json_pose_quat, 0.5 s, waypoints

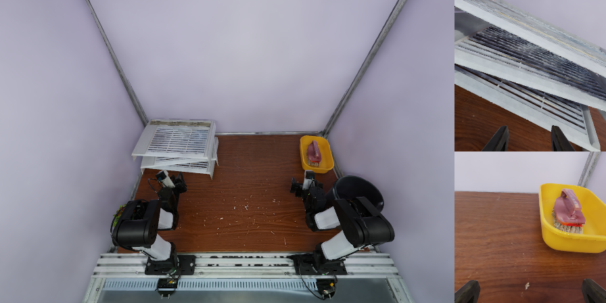R 354 -311 89, 95 -13 -27, -11 -99 9, 93. L 364 320 116, 99 6 -16, 11 -92 39, 42. Camera -112 53 891, 63 2 -78, 0 -100 -2
{"right": {"position": [0.354, -0.311, 0.089], "rotation": [0.070, 0.797, -0.014, 0.600], "gripper": 0.093}, "left": {"position": [0.364, 0.320, 0.116], "rotation": [0.111, 0.741, 0.173, 0.639], "gripper": 0.042}}

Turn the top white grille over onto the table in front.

{"left": {"position": [0.381, 0.333, 0.144], "rotation": [0.263, 0.641, 0.338, 0.637]}}
